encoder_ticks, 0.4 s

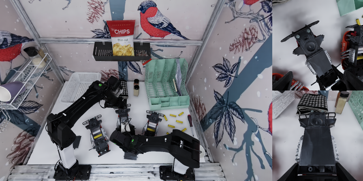R joints 71 96 51 -5 51 42, 241 14 108, 85 16 -51, 18 -98 -1, 62. L joints -32 107 107 -72 11 -19, 330 50 201, 14 -33 -93, -28 -92 28, 86. Camera -117 -41 903, 64 -2 -77, 1 -100 3
2860,3142,2626,1994,2627,2525,62,1683,3265,3267,1228,2177,1832,86

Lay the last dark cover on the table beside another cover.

2861,3161,2601,1982,2602,2511,21,1603,3447,3423,1042,2052,1478,87
